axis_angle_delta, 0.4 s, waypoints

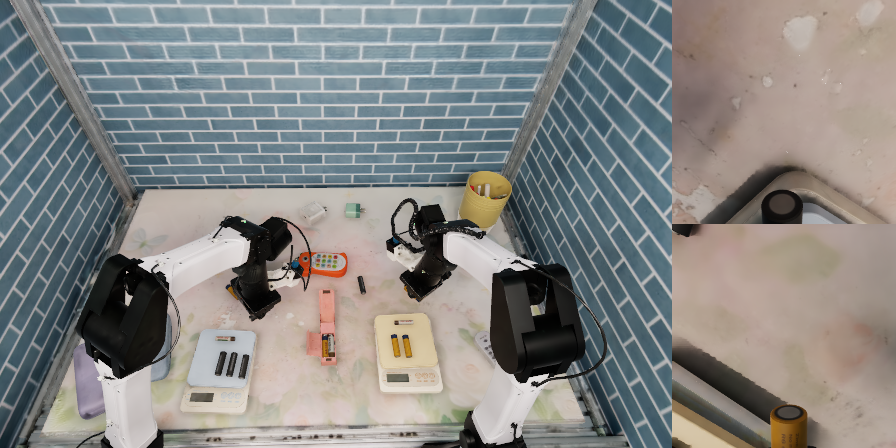R 338 -231 78, 12 14 -98, 60 -80 -4, 13. L 292 123 79, -7 4 -100, -79 -61 3, 13. Camera -143 -31 866, 66 -2 -75, -3 -100 1

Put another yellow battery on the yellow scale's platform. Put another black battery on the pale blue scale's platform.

right position: -7.3 0.3 1.6; rotation: 0.01 -0.20 -0.98 23.7; gripper: 0.0
left position: -4.4 5.2 1.6; rotation: -0.04 -0.14 0.99 26.2; gripper: 0.0
